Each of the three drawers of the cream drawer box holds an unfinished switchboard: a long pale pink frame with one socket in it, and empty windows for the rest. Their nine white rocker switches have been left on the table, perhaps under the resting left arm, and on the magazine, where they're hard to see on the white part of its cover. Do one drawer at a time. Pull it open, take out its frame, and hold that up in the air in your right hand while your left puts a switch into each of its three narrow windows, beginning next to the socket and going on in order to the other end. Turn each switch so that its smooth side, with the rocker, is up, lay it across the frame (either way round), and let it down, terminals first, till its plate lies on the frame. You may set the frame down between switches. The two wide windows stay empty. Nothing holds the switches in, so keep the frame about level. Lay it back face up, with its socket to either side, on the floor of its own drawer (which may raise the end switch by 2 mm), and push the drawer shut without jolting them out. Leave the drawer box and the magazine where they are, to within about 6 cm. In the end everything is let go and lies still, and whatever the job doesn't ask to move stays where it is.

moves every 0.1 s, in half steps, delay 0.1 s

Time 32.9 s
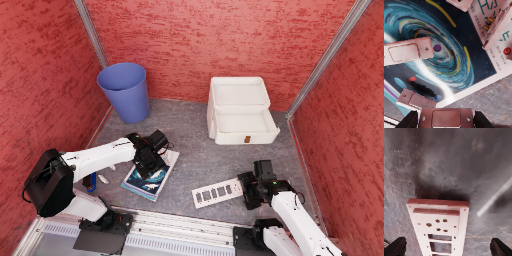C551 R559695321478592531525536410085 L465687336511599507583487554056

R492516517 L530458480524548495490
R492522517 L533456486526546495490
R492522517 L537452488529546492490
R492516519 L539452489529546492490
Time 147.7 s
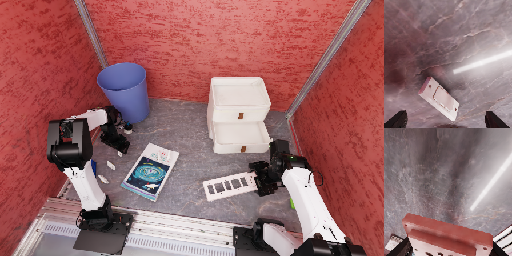C551 R567678324481596519523523405070 L411699372499600494578497438079

L504472514509656495500
L504472514509614495500
L504472514509572495500
L504472514510538497500
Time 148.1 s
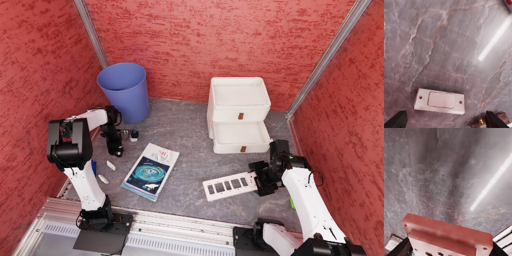C551 R567678324481596519523523405070 L411699372499600494530495405079

L504472514510520497500
L504472514510510497500
L506472513510506497500
L506474513510504497500
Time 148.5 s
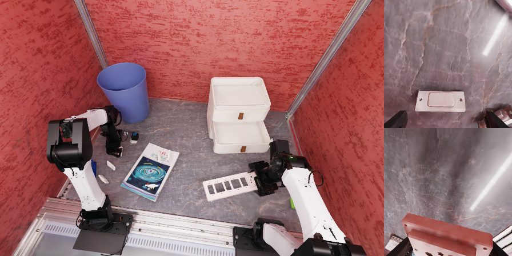C551 R567678324481596519523523405070 L410698372498600496522496403079

L505480511507500495500
L507490505
L504498502
L504502498
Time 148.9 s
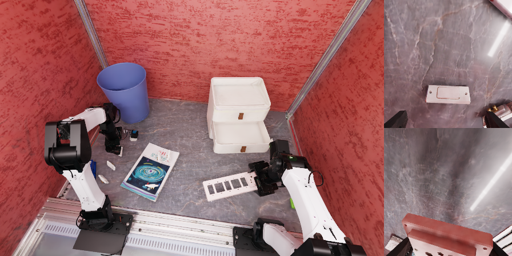C551 R567678324481596519523523405070 L411696374500600499521500402079

hold
hold
hold
hold
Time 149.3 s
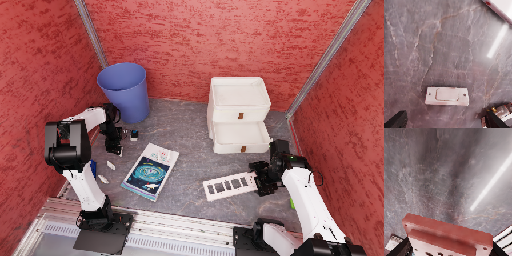C551 R567678324481596519523523405070 L411696374500600499521499402079

L498512500498500502500
L498524498498502504500
L498530498
L498538498498504504500
L498538496497504504500
L496538497497504506500
L496540497497506506500
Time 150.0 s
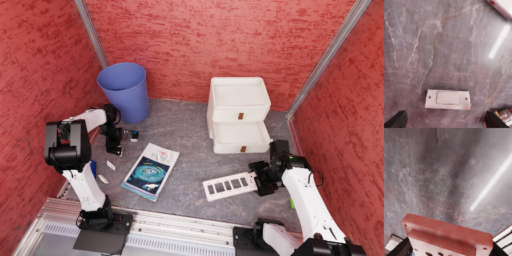C551 R567678324481596519523523405070 L411697374500600501521501402079

L497544494495506507500
L497544494493506507500
L497544494493506507500
L497538494495506505500
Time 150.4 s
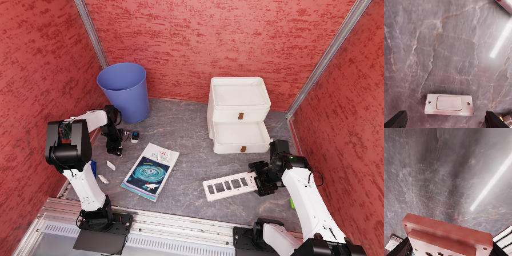C551 R567678324481596519523523405070 L411700375499600501520501402079

L497532492495504505500
L497530492495504505500
L497528492495504505500
L497528492495504505500
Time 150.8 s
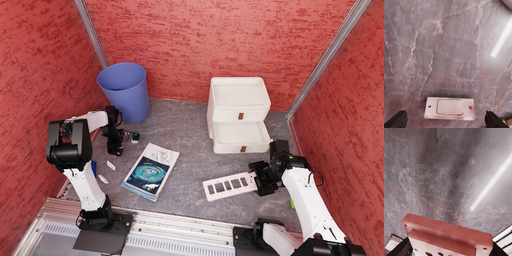C551 R567678324481596519523523405070 L411701375499600501519502402079

L497528490493504505500
L497524492494504503500
L498514496
L498504498
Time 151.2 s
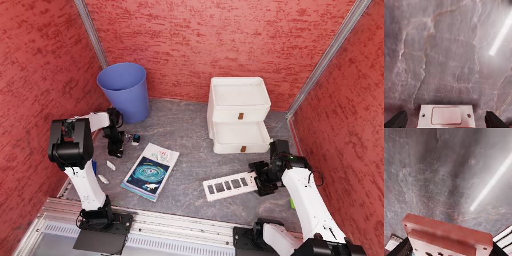C551 R567678324481596519523523405070 L411704373497600498518499402079

hold
hold
hold
L500498500500498500460
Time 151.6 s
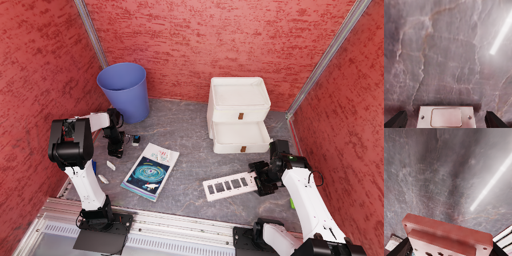C551 R567678324481596519523523405070 L411704374497600499517499401079

L500498500500498500460
L500498500500498500460
L500498500500500500460
L500498500500500500460
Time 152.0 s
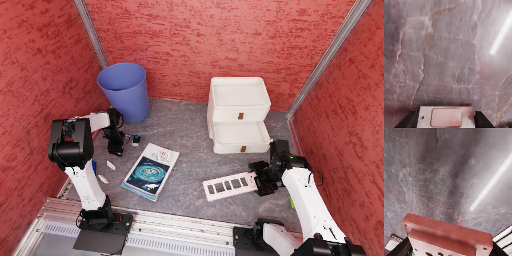C551 R567678324481596519523523405070 L411704374497600499517499401057

L500498500500500500460
L500480504504498500490
L501462508510498501490
L525440491518496500490
L549418472526494499490
L570420461532490494490
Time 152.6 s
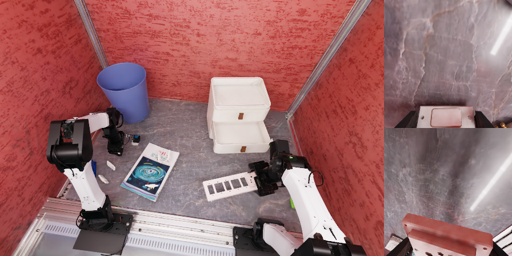C551 R567678324481596519523523405070 L414699371497600503518504402057

L577432467533488492490
L575450471531484488490
L555468487523484489490
L555466487524484485490
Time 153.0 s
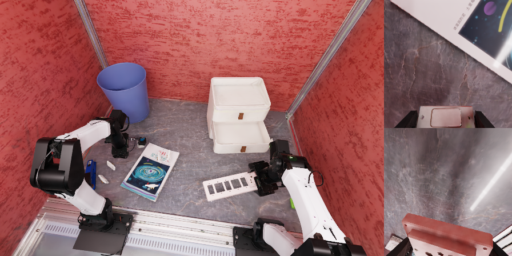C551 R567678324481596519523523405070 L425691363498599515520515403057

L561464485524484481490
L573458473528484479490
L562460482524486481490
L561460485522488479490
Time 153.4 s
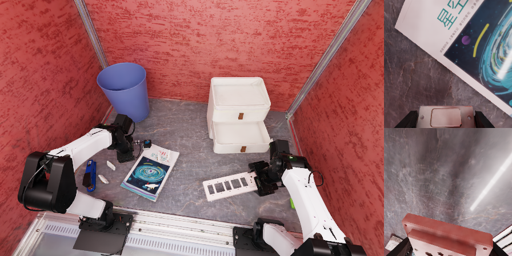C551 R567678324481596519523523405070 L434687358503597525524523406057

L565460484521488475490
L576458475523490473490
L562462482521492477490
L561460487521492473490
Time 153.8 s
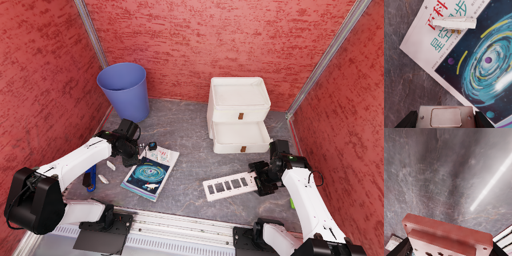C551 R567678324481596519523523405070 L444683352511594532528528408057

L565460484519492472490
L576454477520494469490
L561460487519494474490
L559458491519494472490
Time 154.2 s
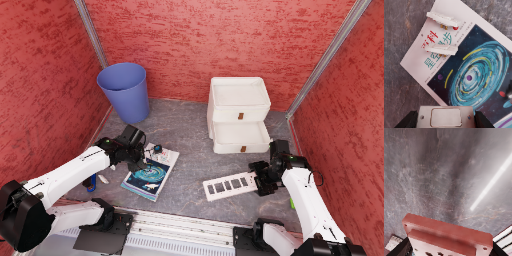C551 R567678324481596519523523405070 L454679347520590538530531410057

L563456490517494470490
L575450485520496465490
L583442484520498461490
L583440486519496457490
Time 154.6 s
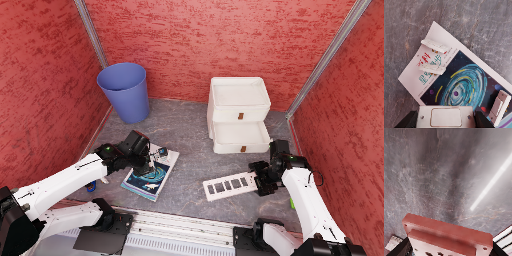C551 R567678324481596519523523405070 L463675342531586541532531410057

L583438488519496455490
L585434486517498454490
L587430485515498454490
L587428485514500452490
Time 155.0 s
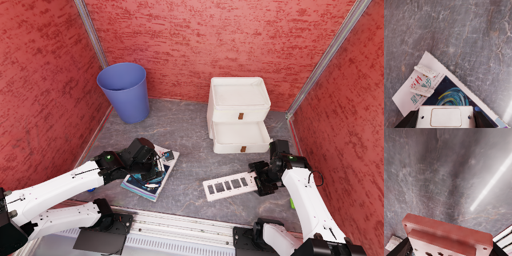C551 R567678324481596519523523405070 L475669336546578543534530411057

L589426483512500450490
L588424479510502450490
L578426482508502453490
L578426480504502451490
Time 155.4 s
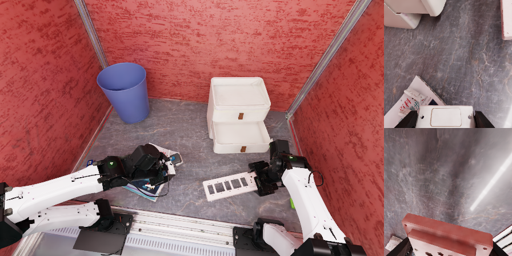C551 R567678324481596519523523405070 L486664330559569541533525409057

L580424480502504451490
L571432483503504457490
L584422480500506450490
L598408476497508442490
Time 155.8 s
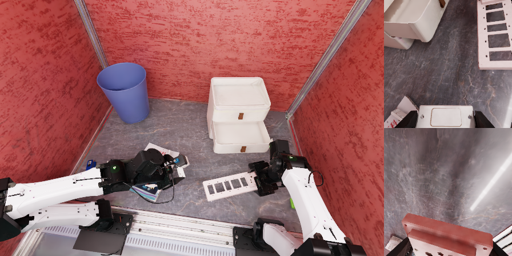C551 R567678324481596519523523405070 L495659326570560538534519408057

L608406475495510440490
L610406477493512442490
L610404481493512444490
L585404488498508452490
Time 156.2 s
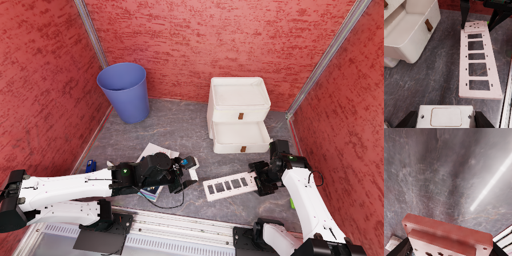C551 R567678324481596519523523405070 L509657322580551531531509405057

L588414491497508458490
L592430495496508466490
L602446496494508470490
L602462498493508477490
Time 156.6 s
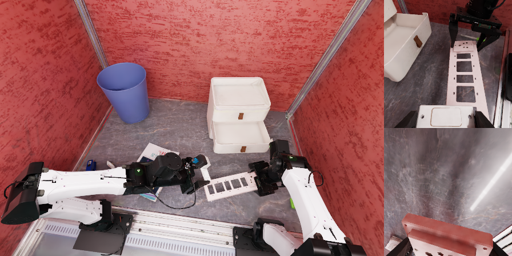C551 R567678324481596519523523405070 L521655321584547526528502404057

L601466504496506480490
L598464508496504480490
L600466510498504480490
L600470510498504480490
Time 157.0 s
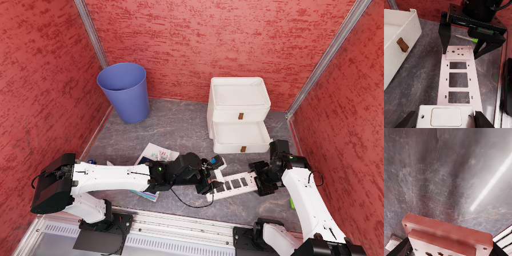C551 R567678324481596519523523405070 L533660321584550522526498404057

L577462507502502480490
L571464506501502478490
L567464504503502475490
L569468508503502475490
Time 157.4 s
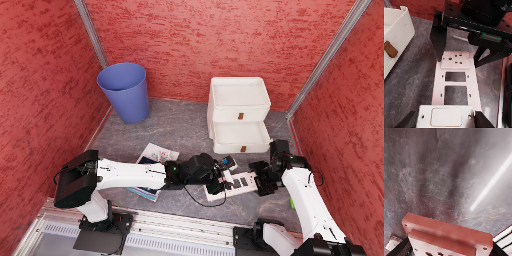C551 R567678324481596519523523405070 L542664322584550521526497403057

L565474506503502477490
L555470505503502477490
L553464504503502477490
L543456503505500477490
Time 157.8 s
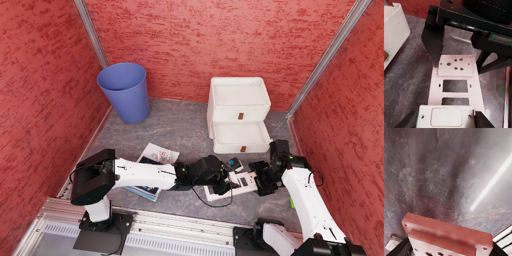C551 R567678324481596519523523405070 L547669323584551520525496403057

L540456501505500477490
L538458501503500477490
L539462505504500479490
L539466505504500479490
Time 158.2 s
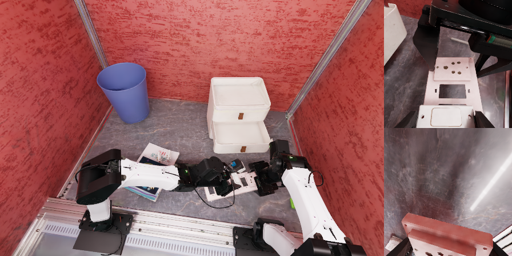C551 R567678324481596519523523405070 L550670323585550520525496403057

L537464506504500479490
L537462506504500479490
L537458504504500479490
L533454504506500479490
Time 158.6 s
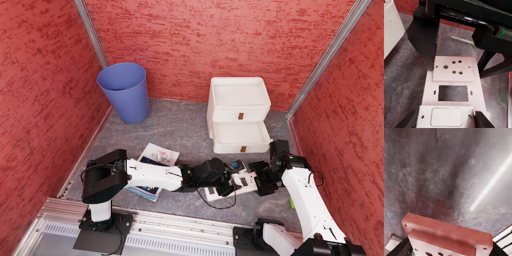C551 R567678324481596519523523405070 L551672323584550519525496403057

L529452503506500479490
L527452503506500479490
L527452503504500481490
L525454505504500481490
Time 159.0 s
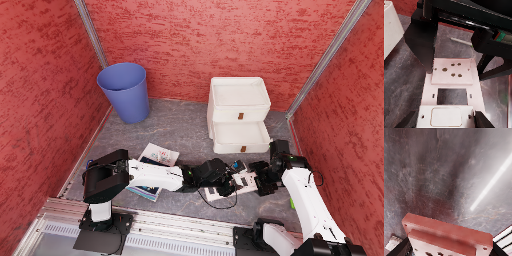C551 R567678324481596519523523405070 L552671323585548519524496403057

L523458503504500483490
L516470502503500488490
L508484501501500492490
L504494502
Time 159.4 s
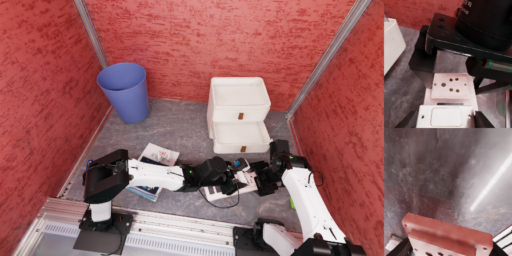C551 R567678324481596519523523405070 L555666323589542520524496403057

hold
L498504500
L498506500
L498504500
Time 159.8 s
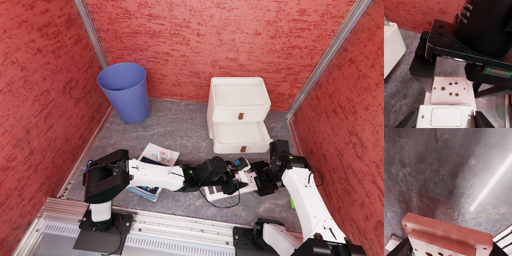C551 R567678324481596519523523405070 L555666323589541520524495403057

L498504500
L498504500
L498504500
L498504500
L498504500
L502512498
L508520497502500498490
L511528495503502496490
L513528492503502494490
L507520493503502494490
L503510496
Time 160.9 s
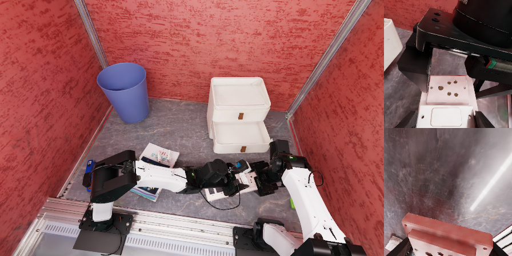C551 R567678324481596519523523405070 L557670323590540520523495403057

L502504498
L500506498
L500512498
L498518498
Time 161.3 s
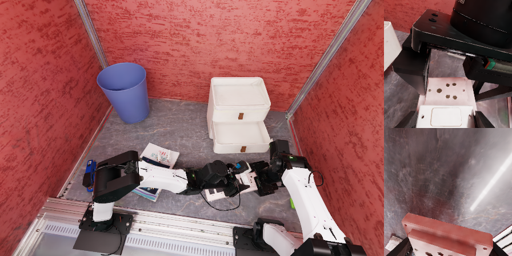C551 R567678324481596519523523405070 L558670323591537520523495403057

L498520498
L496520498
L496520497
L496520497
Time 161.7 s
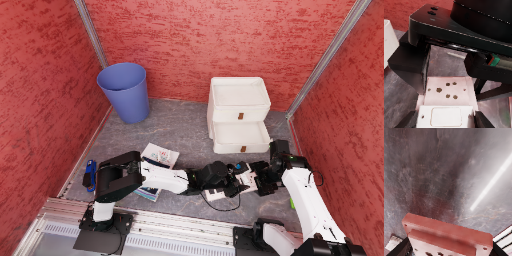C551 R567678324481596519523523405070 L558672323591537520523495403057

L498520498
L498518498
L496514498
L496510497
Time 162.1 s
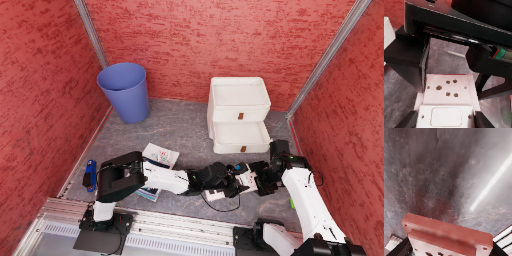C551 R567678324481596519523523405070 L559673323591537520523495403057

L496510497
L494510497
L494510497
L496510497
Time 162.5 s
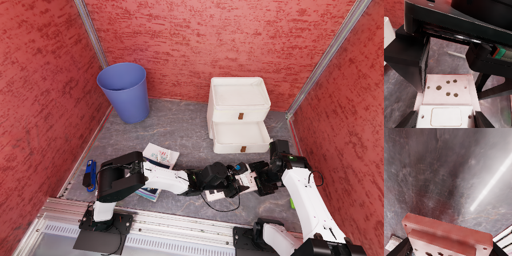C551 R567678324481596519523523405070 L558673323591537520523495403057

L498506498
L498504498
L498504500
L498504500
L498504500
L498504500
L498504500
L498504500
L498504500
L498504500
L498504500
L498502500500498502514
